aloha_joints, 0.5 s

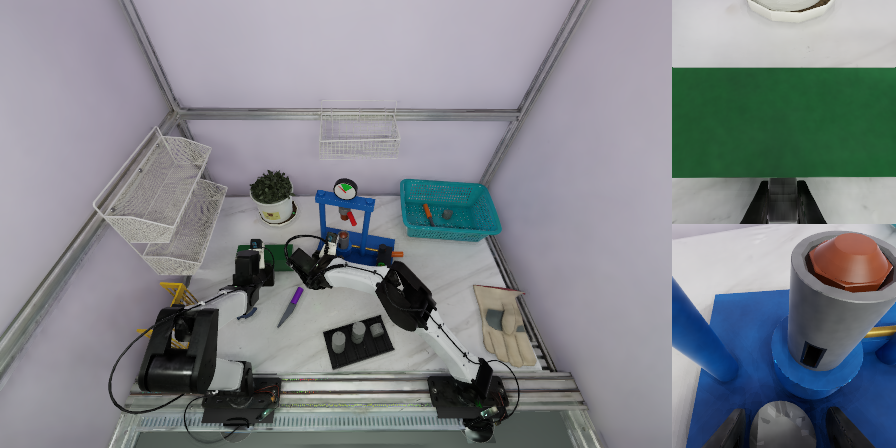R joints 56 141 110 -37 53 63, 410 60 40, 78 -27 -56, -32 -95 1, 54. L joints -2 81 28 12 -3 -2, 357 294 56, 75 1 -67, 1 -100 0, 16. Camera -117 57 869, 63 -1 -77, -1 -100 0
[-0.035, 1.422, 0.492, 0.206, -0.045, -0.035, 0.17, 0.978, 2.464, 1.920, -0.643, 0.932, 1.105, 0.58]

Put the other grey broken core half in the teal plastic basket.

[-0.035, 1.422, 0.492, 0.206, -0.045, -0.035, 0.16, 0.978, 2.474, 1.926, -0.644, 0.908, 1.111, 0.59]
